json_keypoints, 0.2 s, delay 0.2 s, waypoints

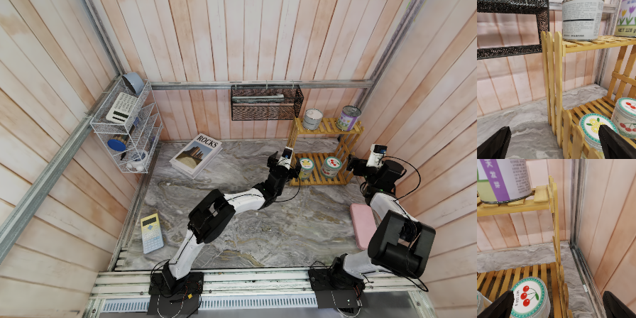R 423 -479 218, 96 -15 -24, -16 -99 -4, 88. L 440 -156 214, 91 -42 -3, -42 -91 -1, 88. Camera -114 67 890, 63 -1 -78, -2 -100 -1
{"right": {"points": [307.5, -461.0, 246.4, 431.6, -425.6, 220.0, 413.9, -532.5, 216.1]}, "left": {"points": [331.0, -105.7, 217.8, 417.1, -205.2, 212.9, 462.6, -106.8, 214.5]}}

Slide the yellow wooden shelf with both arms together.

{"right": {"points": [317.7, -486.5, 255.3, 437.4, -435.0, 236.7, 434.9, -543.4, 236.1]}, "left": {"points": [348.2, -112.7, 222.0, 416.1, -225.3, 230.1, 477.5, -136.0, 231.4]}}
